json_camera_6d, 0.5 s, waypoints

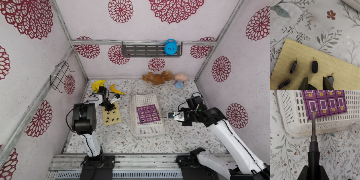R 266 176 738, -34 28 90, 4 -95 31, 15. L -186 145 978, 32 40 86, 61 61 -51, 22. Camera 886, 1 -64 -77
{"right": {"position": [0.266, 0.176, 0.738], "rotation": [-0.940, -0.144, -0.310, 0.044, -0.950, 0.308], "gripper": 0.015}, "left": {"position": [-0.186, 0.145, 0.978], "rotation": [0.728, -0.684, 0.046, 0.605, 0.608, -0.514], "gripper": 0.022}}

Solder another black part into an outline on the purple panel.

{"right": {"position": [0.266, 0.176, 0.738], "rotation": [-0.940, -0.144, -0.310, 0.044, -0.950, 0.308], "gripper": 0.000}, "left": {"position": [-0.180, 0.147, 0.987], "rotation": [0.727, -0.685, 0.043, 0.603, 0.608, -0.516], "gripper": 0.022}}
